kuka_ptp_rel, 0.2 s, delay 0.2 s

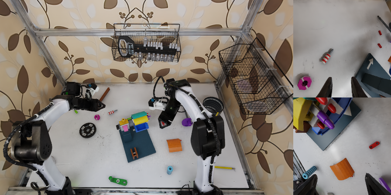R joints 16 114 103 -83 -18 -48, 331 -150 151, -15 28 -95, 88 -40 -26, 77. L joints 0 104 77 -32 35 8, 435 202 145, 41 -58 -71, -42 -80 42, 28. Camera -112 -78 901, 63 3 -78, 2 -100 -2

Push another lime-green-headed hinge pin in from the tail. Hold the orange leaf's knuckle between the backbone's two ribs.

R: PTP_REL {A1 0.11, A2 0.42, A3 -1.96, A4 0.25, A5 1.88, A6 6.88}
R: GRIP(91.6)
L: PTP_REL {A1 0.74, A2 0.76, A3 0.23, A4 0.02, A5 -5.62, A6 -4.38}
L: GRIP(36.9)
